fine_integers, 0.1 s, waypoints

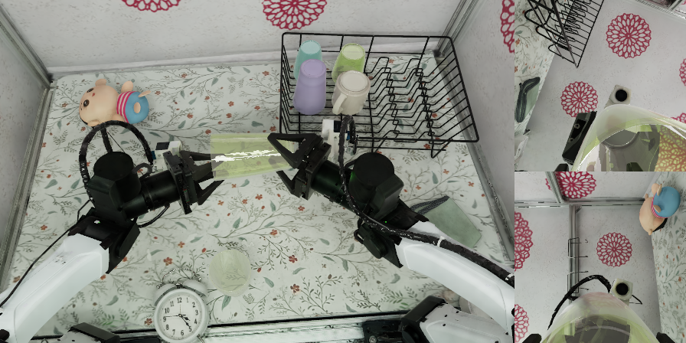R 305 -49 257, 62 78 -4, -4 -2 -100, 68. L 293 56 233, 40 -91 -14, 35 1 94, 34. Camera -40 -3 835, 47 -1 -88, -7 -100 -2
30459,-4870,25664,-15411,5476,-5027,6814,29281,5604,23313,15941,6217,651,3437

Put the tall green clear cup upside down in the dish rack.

30608,-5668,26281,-15227,5333,-5160,4658,28802,6658,22899,15993,6372,593,3582
